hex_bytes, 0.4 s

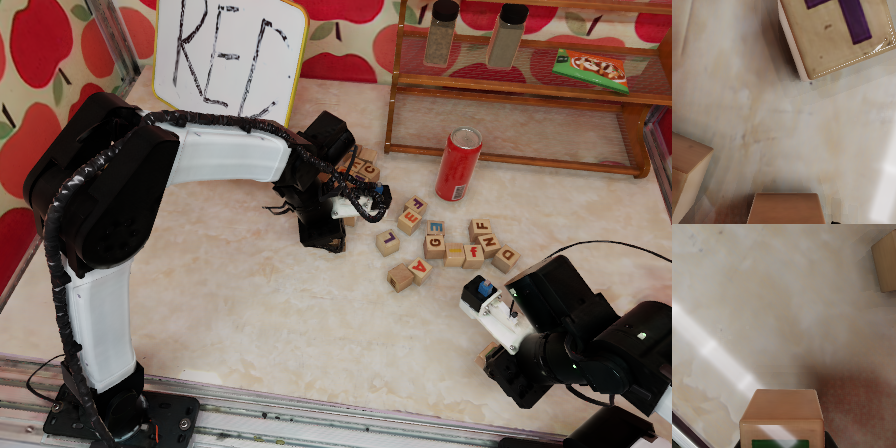R 216 628 209, -20 95 25, 78 0 63, 30. L -5 670 439, 31 95 4, 12 0 -99, 30. Camera 695, 0 82 57, 100 0 0

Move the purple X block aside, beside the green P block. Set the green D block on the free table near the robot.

8048047FC7FC8067FDCE67F17FD80D7EA8047F2845
